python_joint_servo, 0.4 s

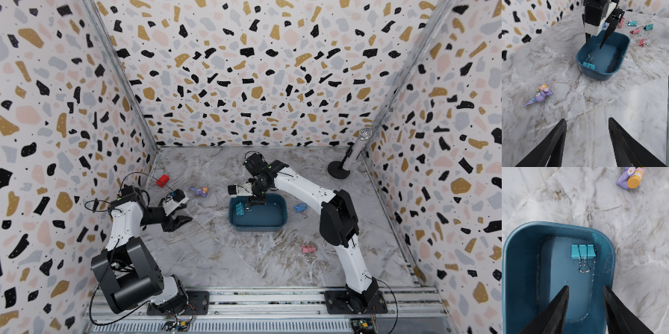R joints 42 128 115 -58 -11 -53, 358 62 99, 10 34 -93, 99 9 14, 44. L joints 28 82 56 -63 53 88, 265 296 153, 39 -70 -59, -87 -49 0, 60. Camera -123 74 891, 64 -2 -77, -1 -100 2
right.servo_j([0.732, 2.242, 2.005, -1.017, -0.186, -0.933])
right.gripper.move(0.044)
left.servo_j([0.491, 1.427, 0.974, -1.097, 0.919, 1.538])
left.gripper.move(0.060)

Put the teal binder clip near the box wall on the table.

right.servo_j([0.750, 2.338, 1.983, -0.909, -0.189, -0.884])
